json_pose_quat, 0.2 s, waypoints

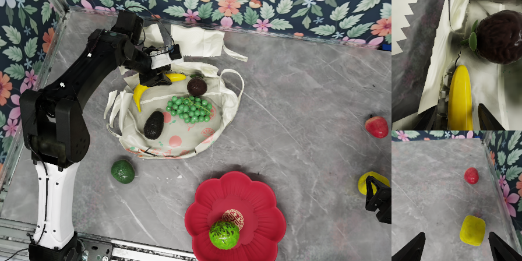R 279 -422 144, 76 -1 -65, -4 -100 -3, 83. L 539 160 27, 17 -56 -81, -96 -29 0, 49. Camera 166 1 732, 28 6 -96, 16 -99 -1
{"right": {"position": [0.279, -0.422, 0.144], "rotation": [0.004, -0.908, 0.022, -0.417], "gripper": 0.083}, "left": {"position": [0.539, 0.160, 0.027], "rotation": [0.181, 0.764, -0.568, 0.247], "gripper": 0.049}}

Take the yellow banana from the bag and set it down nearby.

{"right": {"position": [0.277, -0.423, 0.153], "rotation": [-0.007, -0.910, 0.031, -0.413], "gripper": 0.084}, "left": {"position": [0.537, 0.158, 0.023], "rotation": [0.184, 0.768, -0.563, 0.244], "gripper": 0.048}}
